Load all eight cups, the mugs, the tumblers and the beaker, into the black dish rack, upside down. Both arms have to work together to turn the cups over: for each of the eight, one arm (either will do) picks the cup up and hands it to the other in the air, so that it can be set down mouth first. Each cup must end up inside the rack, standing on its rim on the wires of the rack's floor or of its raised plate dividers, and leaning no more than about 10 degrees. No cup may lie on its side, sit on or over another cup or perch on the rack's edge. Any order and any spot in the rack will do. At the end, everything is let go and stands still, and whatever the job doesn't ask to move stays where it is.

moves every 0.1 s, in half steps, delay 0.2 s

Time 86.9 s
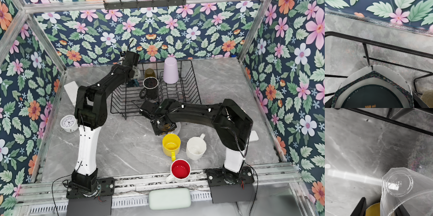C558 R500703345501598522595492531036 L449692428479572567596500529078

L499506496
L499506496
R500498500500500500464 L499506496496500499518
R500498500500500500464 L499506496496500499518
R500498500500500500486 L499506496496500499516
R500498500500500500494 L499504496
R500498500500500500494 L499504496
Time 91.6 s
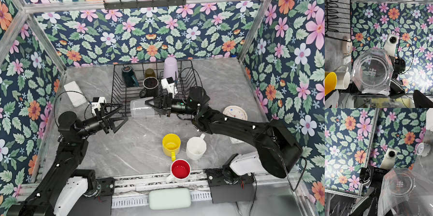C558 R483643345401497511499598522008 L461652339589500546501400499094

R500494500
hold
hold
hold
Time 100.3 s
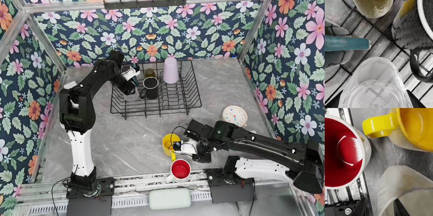C558 R533695310479598504510498599036 L453692402527592527568501427072

R503512497 L491512510
R503514497 L492512508
R503514497 L491510510
R503514497 L492508508
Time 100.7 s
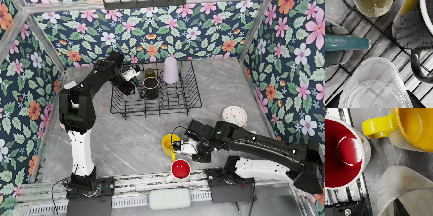C558 R533695310479598504510498599036 L453692402527592527568502427072

R503510497 L494506507
R501504498 L499506502
L500506500
hold
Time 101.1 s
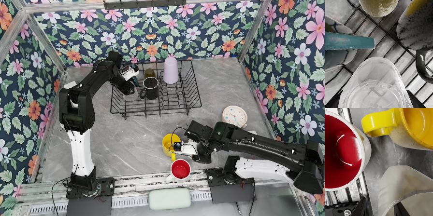C558 R534697310479598504510498599036 L452693403527592529569502428072

hold
hold
R500500500499500498465 L501502496496500501518
R500500500499500498465 L500502494496500501518
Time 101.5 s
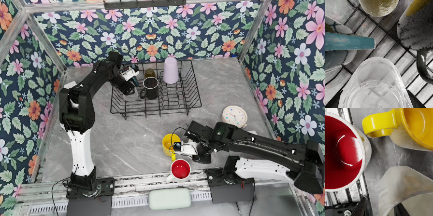C558 R533697309479598504510498599036 L452693403527592529569502428072

R502502499499500498486 L495490482491500502516
R507502496497500495495 L489476472489500501500
R515492492496500493494 L482440468492498500500
R522482488495500488494 L476406466497496497500
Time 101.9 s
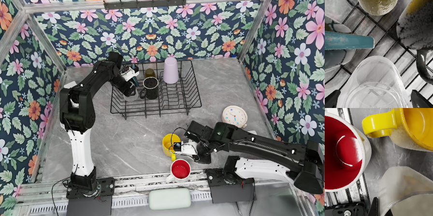C558 R533697309479598504510498599007 L452694402527592527569501428089

R527442485494500490494 L485364481511482482500
R527402485494500492494 L495330495526468468500
R507352496502500507494 L514312494535450441500
R493326502507502519494 L529314487537440421500
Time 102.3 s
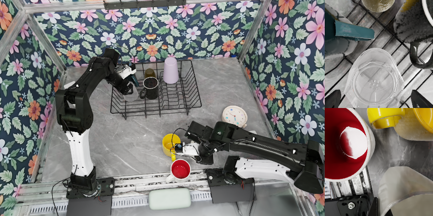C558 R537694307484599501510501599007 L450685400529592527572498431089

R466326511505512535494 L536332462529438404500
R443336519502522546494 L538336453526442393500
R395368539487544561494 L536344425520454385500
R353392558475558574494 L534342408517462380500
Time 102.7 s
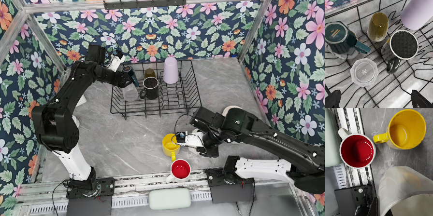C558 R532668309471596505512499599007 L452664393546573550585479452089

R327412576458568584494 L532356380513478379500
R311412588451572594494 L533366362511490380500
R317402598445568599494 L528398344504506389500
R327392597440562602494 L526420335500518396500
